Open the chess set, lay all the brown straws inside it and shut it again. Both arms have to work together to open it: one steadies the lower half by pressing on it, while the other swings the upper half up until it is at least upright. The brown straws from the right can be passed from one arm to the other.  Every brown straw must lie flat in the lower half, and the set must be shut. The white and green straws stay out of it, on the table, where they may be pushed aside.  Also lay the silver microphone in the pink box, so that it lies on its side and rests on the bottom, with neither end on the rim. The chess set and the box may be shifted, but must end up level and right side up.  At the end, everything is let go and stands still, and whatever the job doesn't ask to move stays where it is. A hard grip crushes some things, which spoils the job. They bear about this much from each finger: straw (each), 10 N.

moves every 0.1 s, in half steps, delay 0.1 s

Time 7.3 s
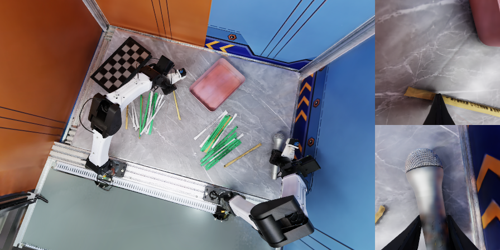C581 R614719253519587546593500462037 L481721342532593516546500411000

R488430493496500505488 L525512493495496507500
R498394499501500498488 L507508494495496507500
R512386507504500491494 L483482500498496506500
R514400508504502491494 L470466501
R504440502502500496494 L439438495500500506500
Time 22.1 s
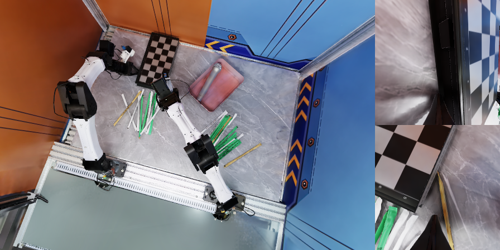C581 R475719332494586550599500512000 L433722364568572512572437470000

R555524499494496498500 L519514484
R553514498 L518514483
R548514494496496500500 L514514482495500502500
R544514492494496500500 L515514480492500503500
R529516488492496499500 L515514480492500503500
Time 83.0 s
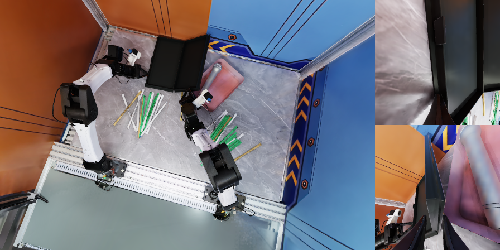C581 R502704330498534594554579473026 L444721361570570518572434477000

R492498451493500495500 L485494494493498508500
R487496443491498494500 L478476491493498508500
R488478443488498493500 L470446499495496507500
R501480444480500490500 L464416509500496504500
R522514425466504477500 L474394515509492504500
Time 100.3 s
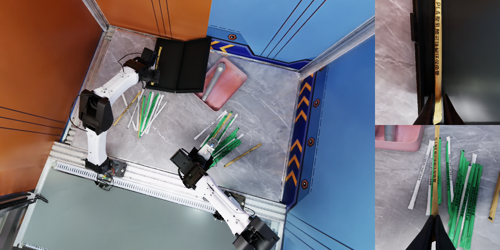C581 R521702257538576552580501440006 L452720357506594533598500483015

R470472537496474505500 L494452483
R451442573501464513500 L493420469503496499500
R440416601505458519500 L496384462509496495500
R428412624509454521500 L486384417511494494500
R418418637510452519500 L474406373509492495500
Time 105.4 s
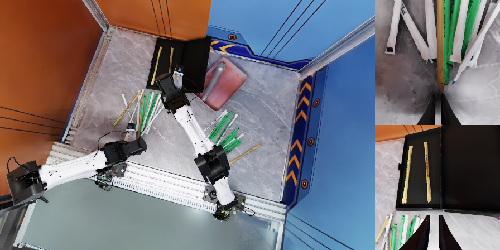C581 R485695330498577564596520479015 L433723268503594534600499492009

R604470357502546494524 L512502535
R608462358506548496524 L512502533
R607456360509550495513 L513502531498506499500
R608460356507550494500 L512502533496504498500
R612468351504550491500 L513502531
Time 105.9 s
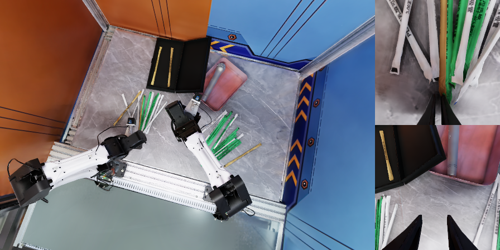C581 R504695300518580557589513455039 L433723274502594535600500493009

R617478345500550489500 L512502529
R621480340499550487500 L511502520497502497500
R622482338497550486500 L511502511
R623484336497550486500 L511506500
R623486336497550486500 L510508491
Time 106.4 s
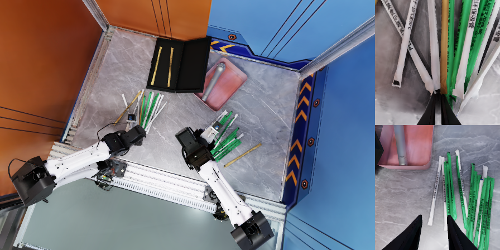C581 R523693271535580549574508433039 L433723278502594535600501494009

R617494347501546487500 L510508491497504497508
R608500358502542490500 L509508493497502497508
R594536381502534490500 L507508494496502498505
R580566399502526490500 L505508493
R564588422498518488500 L505508493
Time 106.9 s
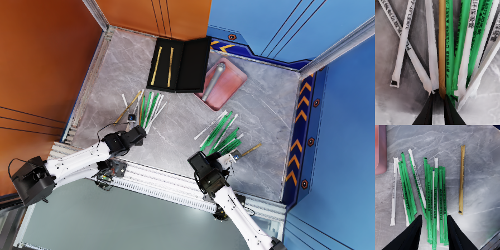C581 R540697246547579539557507418039 L433723277502593536600500493017

R547586448500512489500 L504508495
R530562475505508493500 L504508495
R520544489505504493500 L504508495
R512518498506502496500 L504508495
R508502501506502496500 L504508495
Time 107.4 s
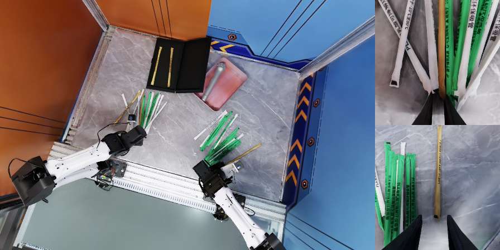C581 R548714235552579532552500415039 L433723277502593536600500493017

R508492501507502494500 L504508495
R512492498505502493500 L504508495
R515490495503502493500 L504508495
R515490495503502493500 L504508495
R516490493501502492500 L504508495
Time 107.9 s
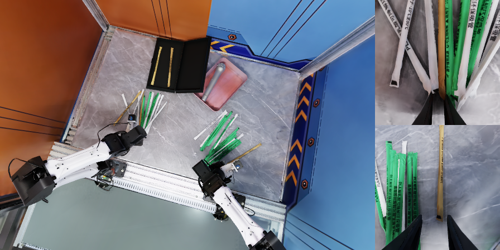C581 R547714237552579534552503414039 L433723277502593536600500493017

R514494493499500493500 L504508495
R510496491 L504508495
R507498494 L504508495
R503500497 L504508495
L504508495
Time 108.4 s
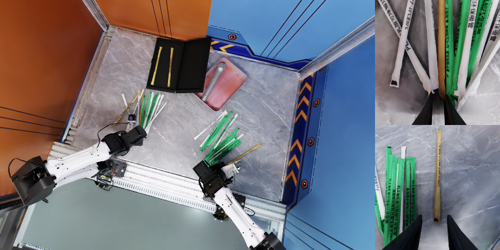C581 R549713236554577534551502414039 L433723277502593536600500493017

L504508495
L504508495
R509510515502498501478 L507504494496500498495
R518518529504496502478 L511502494496500498495
R525528530506498502487 L511502494
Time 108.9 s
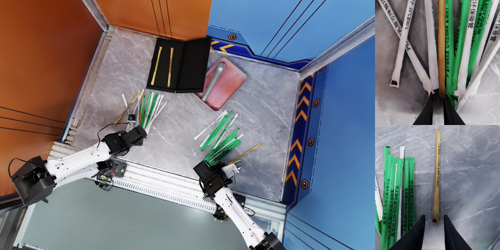C581 R550714236555577533551500414024 L433723277502593536600501493014

R518530531507498503500 L510502496
R503528529507496503500 L510500497
R493524527507494503500 L510500497494504498500
R491522522506494502500 L509500504494504498500
R493520517506496502500 L510500513
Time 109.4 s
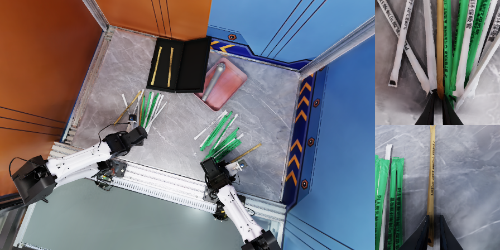C581 R555720237556577532550499414017 L434723277502593536600501493012

R493514512 L511502520
R494508510 L511502526
R491504511505500504500 L508502529
R494504510 L505502530
R492504510 L503502529500502500500
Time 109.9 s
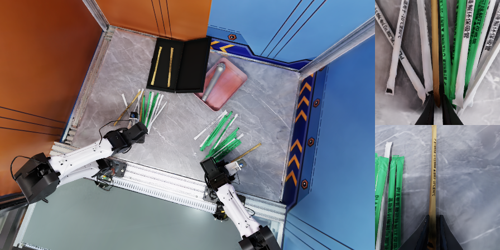C581 R555722237556576533551499414017 L436723281503594534600499493012

R492504510502500505500 L501502529
R493504508 L501502520499500502500
R493504506 L498502514
R492504503 L497506501
R493504501 L497508492
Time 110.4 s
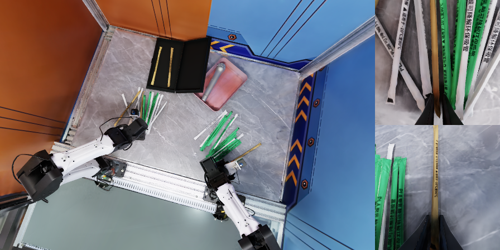C581 R555722238556575534551501414017 L436723284503594535600499493012

R493504501 L497508492497500501505
R493504501 L494508493497500501505
R494504500 L493508495
R496504498 L491508494
R496504498 L491508494
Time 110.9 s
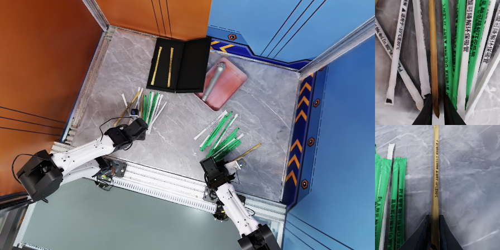C581 R555722239556575534551500414017 L436723284504594535600499492017

R496504498 L491508494
R496502498 L491508494
R496502498 L492508493
R496502498 L492508493
R496502500 L491508494
R496502500 L491508494
R496502500 L491508494
R496502500 L492508493
R496502500 L492508493
L492508493
L492508493
L492508493
L491508494
L491508494
R501504498 L491508494
R501508498 L492510493
R499508497499500502490 L492510493497500503490
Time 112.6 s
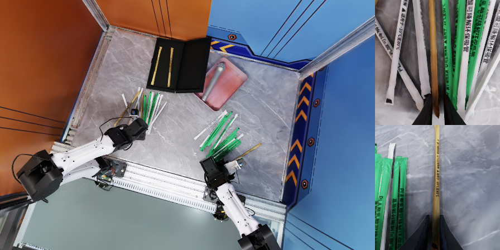C581 R554722239556576534551501414017 L436723284504594535600498492017

R499508497499500502490 L492510493497500503490
R502506496 L494508493
R502508494 L497506490
R502508494 L497506490
R502508494 L497506492
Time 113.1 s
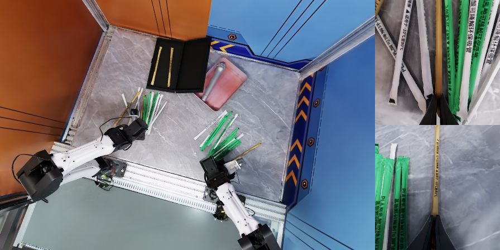C581 R554722239555576534551502414006 L436723284503593536600500493005

R505508489496500498500 L494506489
R506508485493500497500 L491508485492500503500
R507498483493500497500 L487496484491500505500
R508488481493502497500 L483484482491500505500
R510476476493504497500 L480464475491498507500
R514464471490506494500 L480444470491498507500
R511438474496504490500 L496410479497498501500
R505414483501502487500 L513384488505500493500
R499400497505500487500 L517392496507500492500
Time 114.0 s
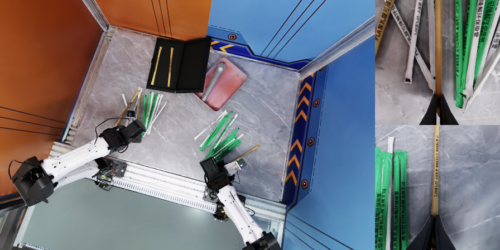C581 R551718237550581531551501414006 L433716279499595531600503493005

R500400506506502485500 L511410500505500493500
R508420507505504483500 L500446500
R514440508503504482500 L498466499
R523462503502504479500 L501474503
R526472500504504480500 L506474507506500496500
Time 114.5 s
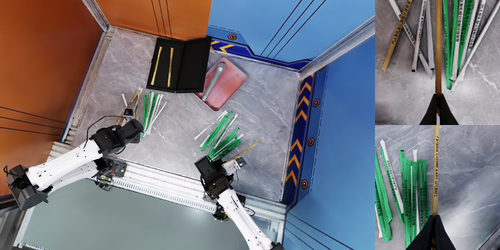C581 R546706240548582533552504415006 L434706278501595532600502492005

R526476500505504483500 L510474508507500494500
R525474502507502483500 L511472511507500492500
R524474504507502483500 L511474509507500494500
R524474505509502484500 L508482507504500495500
R521476506509502484500 L503494503
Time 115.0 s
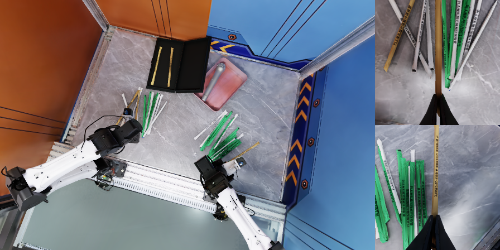C581 R546705239549582531552501414006 L435703279503594533600499492005

R519478508510502487500
R517482507509500489500
R512486507506500490500
R507492505505500493500
R503498503
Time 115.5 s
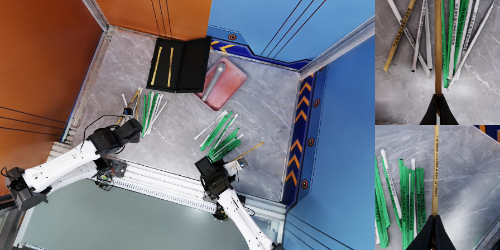C581 R549702239554577533551502414006 L435702279503594533600499492005

hold
hold
R498504499
R497502501
hold
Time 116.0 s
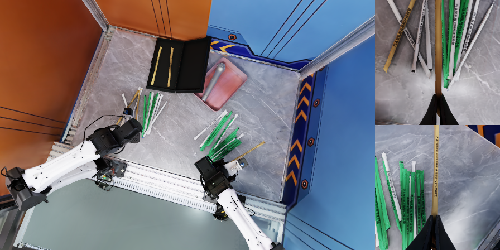C581 R549702240555576534551501414006 L435702279504594534600499492005

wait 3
L511498526502506501500
L523496550503514499500
L539494600502514501500
L554488639501514498500
L566486667502516496500
L570488673502516494500
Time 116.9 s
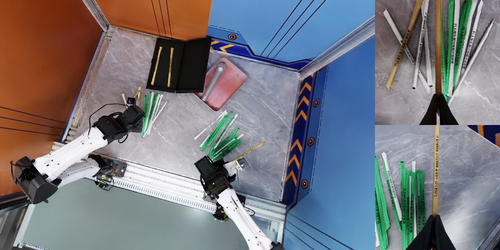C581 R549702240555576534551501414006 L438702294501595532600503491005

L570492673502518494500
L570498673500516496500
L567506674500514496500
L562514672500512496500
L552526649499510497500
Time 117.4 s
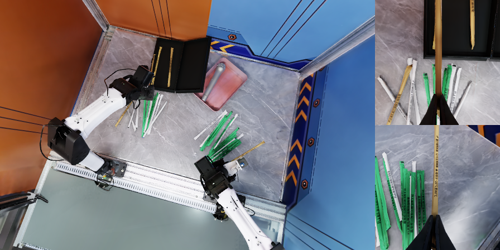C581 R549702240555576534551502414006 L451701331504594535599501487005

L545536628500508496500
L530556581497506497500
L519570549496504498500
L507580520494504500500
L507582516496504498500
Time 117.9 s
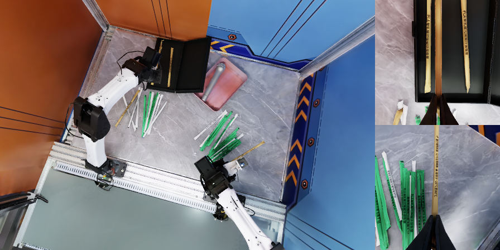C581 R549702240555577534551502414006 L457708351505593536599501485005

L505572513
L501566507494502498500
L503550508
L503538508
L504528506
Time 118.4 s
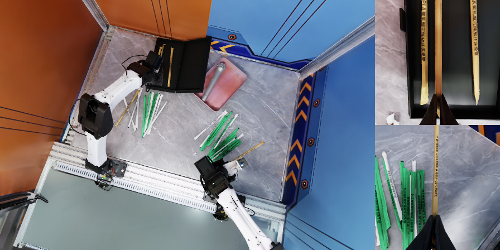C581 R549702240555577534551502414006 L457716351504594534599501484005

L504526506
L502526505
L502526505
L500524504
L501518503
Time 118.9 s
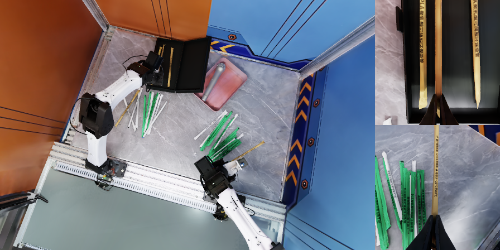C581 R549702240555577534551502414006 L458718352505594534599500484005

L502508501
hold
L502496501
hold
hold
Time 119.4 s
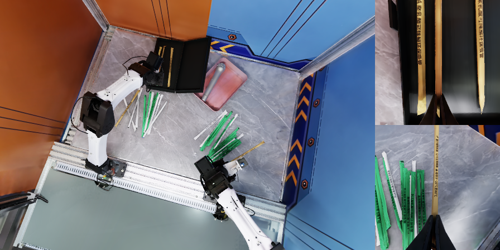C581 R549702240555577534551502414006 L458720352506594533599499484005

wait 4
R479488524498482504500 L500498500502500501511
R459476548499464508500 L500498500502500501510
R429448585507446516500 L497498497499500502506
R412426609513434521500 L497500492
R400414628519432523500 L495478487
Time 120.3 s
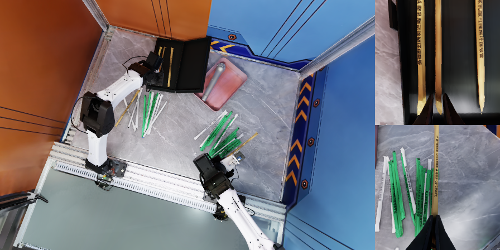C581 R543697247545579542563505423006 L458720352506594533599499484015

R397414637520430521500 L495456481
R389432645518436518500 L490422472502504501500
R385448650516440515500 L488388467508508497500
R378470651514448514500 L458386438510516496500
R373478651514454514500 L432406407508522497500
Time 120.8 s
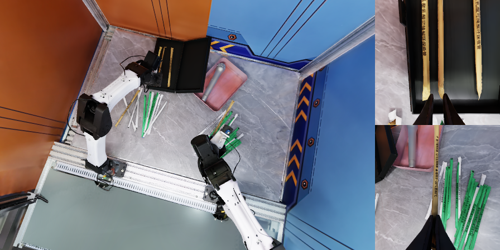C581 R525685272518579559585518450006 L456713349506594532598500482015

R373486651516458515500 L404446376503528499524
R372488651516462515500 L391472376503530499524
R374490650516464515500 L387484374503534499513
R372488649516464515500 L393484375503536497500
R376494650514466514500 L401482378507538494500
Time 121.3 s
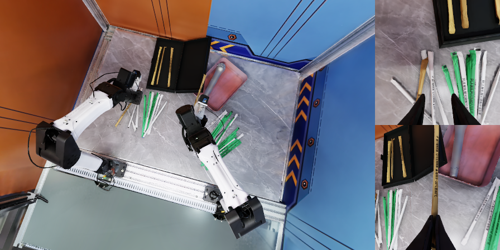C581 R503686301500578562592524470006 L433707321508596528595501468039

R377498648514468514500 L402484376507540494500
R385522645511472511500 L407490389510534496500
R392544637507476509500 L413494402510530496500
R400566630506482507500 L435518422508522497500
R407580622502484505500 L452538437503518497500
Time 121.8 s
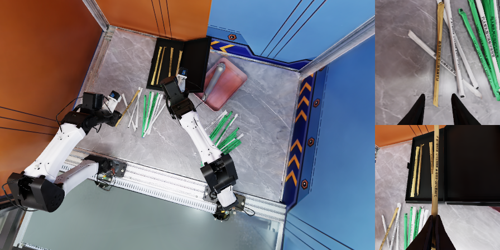C581 R482691331486574565594531485006 L411705299514594532589502455039

R421576604504488506500 L480550453497514497500
R429564590506488507500 L496548472497512497500
R452562554505490504500 L507524494502510496500
R467560532505492504500 L509508504506506496500
R482570508500494500500 L508498507506504496500
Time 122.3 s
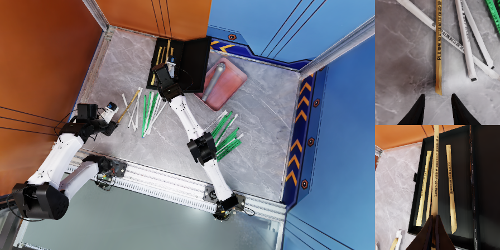C581 R470705351481571567593534490006 L405713290515595528586501450039

R484572507502494501500 L507498503504502495500
R485570505501494503500 L506500500
R486566503499494502500 L507500499
R485546505 L505500498
R484528507503496503500 L504498500
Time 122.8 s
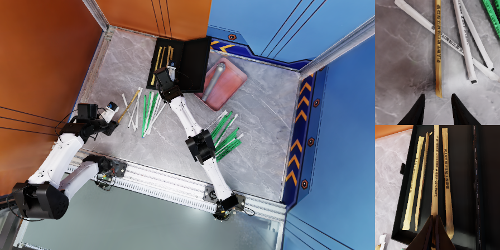C581 R470715351481573565594533490006 L406714291516594529586501449039

R486516507505496504500 L502496501
R487514505505496504500
R487514505505496504500
R488516504
R488512504
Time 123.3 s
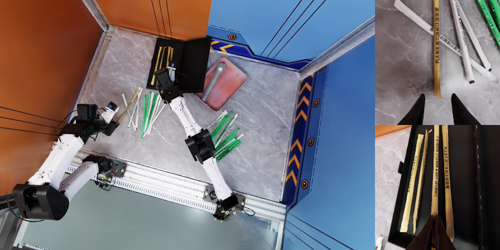C581 R469717352481573566594534490006 L406713291518594530586500449039

R490508503
R494510500
R497510497
R499506497
hold
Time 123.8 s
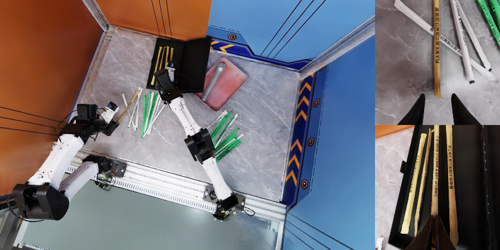C581 R468718352479571567593535492006 L406713291518594530586500449039

hold
hold
hold
hold
R502498501499500497510 L507510520503498499477
R502498501499500497510 L513518542504496500477
